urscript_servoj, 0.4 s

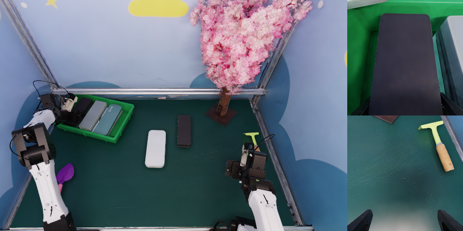R joints -11 49 26 -24 0 -2, 253 -357 101, 65 -14 -75, -20 -98 0, 92. L joints 21 144 117 -26 26 28, 595 451 35, 65 -23 -73, -29 -96 4, 80. Camera -132 -54 891, 65 -2 -76, -1 -100 2
servoj([-0.1898, 0.8560, 0.4499, -0.4198, -0.0061, -0.0266]) # right
rq_move(0) # right
servoj([0.3633, 2.5214, 2.0458, -0.4615, 0.4490, 0.4916]) # left
rq_move(33) # left

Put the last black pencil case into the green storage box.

servoj([0.3359, 2.2235, 1.9023, -0.5230, 0.4029, 0.4428]) # left
rq_move(32) # left
